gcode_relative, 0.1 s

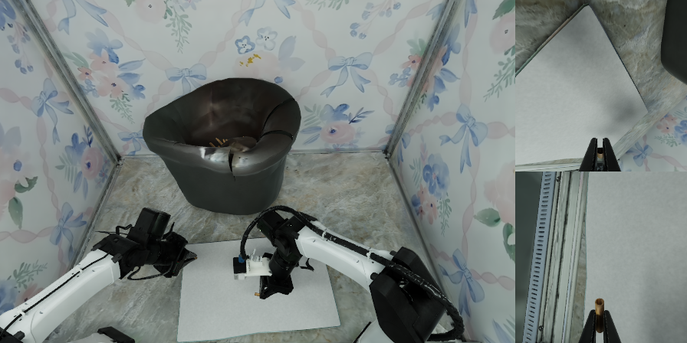R 139 -55 109, -35 43 -83, 94 12 -33, 6. L 240 148 117, 31 -44 -84, 74 -44 51, 5. Camera -115 -73 876, 66 3 -75, 0 -100 -4

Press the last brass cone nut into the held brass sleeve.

T1 G91 G1 X1.5 Y1.0 Z6.3 A1.9 B2.4 C-2.4 S0.0
T2 G91 G1 X-1.8 Y-5.0 Z6.2 A-1.9 B-2.3 C-2.4 S1.0
